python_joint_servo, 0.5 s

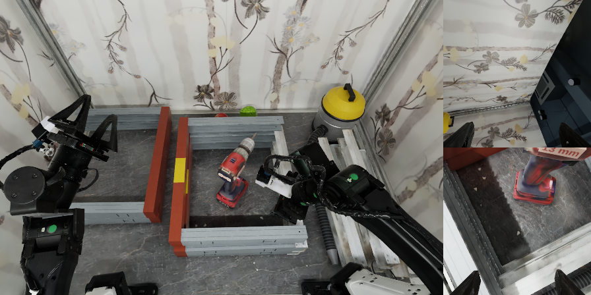R joints 31 67 64 -61 -11 -31, 210 -136 206, 25 39 -89, 90 -43 6, 73. L joints 7 45 50 16 26 -106, 292 262 479, 89 -35 31, -26 19 95, 84. Camera -81 20 876, 57 -1 -82, -2 -100 -1
right.servo_j([0.546, 1.164, 1.112, -1.072, -0.192, -0.544])
right.gripper.move(0.073)
left.servo_j([0.127, 0.784, 0.866, 0.286, 0.451, -1.846])
left.gripper.move(0.084)

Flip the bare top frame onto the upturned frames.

right.servo_j([0.907, 1.319, 1.192, -1.013, -0.292, -0.584])
right.gripper.move(0.074)
left.servo_j([0.129, 0.771, 0.890, 0.358, 0.427, -1.853])
